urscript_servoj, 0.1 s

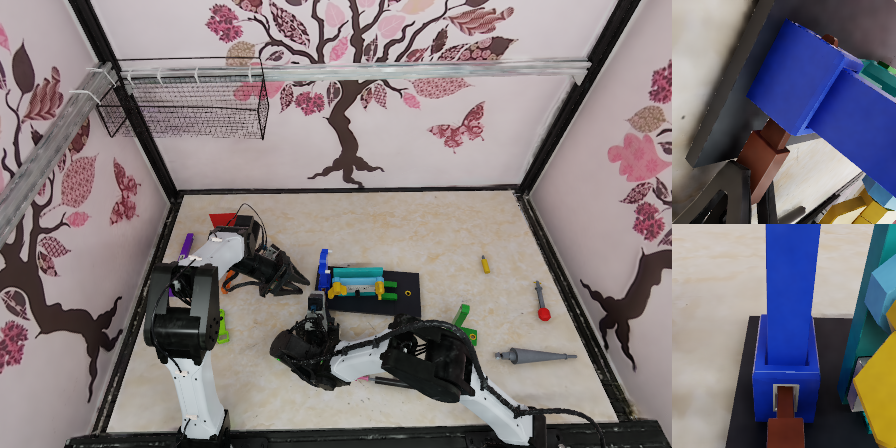R joints 69 136 80 10 70 43, 318 92 29, 96 -11 -25, -11 -99 4, 13. L joints -6 113 78 -55 51 -27, 348 141 88, -6 -77 -63, 40 -60 69, 23. Camera -126 64 894, 64 -1 -77, -3 -100 0
servoj([1.2049, 2.3808, 1.3894, 0.1686, 1.2162, 0.7465]) # right
rq_move(219) # right
servoj([-0.0976, 1.9739, 1.3650, -0.9531, 0.8972, -0.4777]) # left
rq_move(189) # left

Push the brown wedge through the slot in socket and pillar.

servoj([1.1806, 2.3965, 1.3958, 0.2248, 1.1959, 0.7147]) # right
rq_move(255) # right
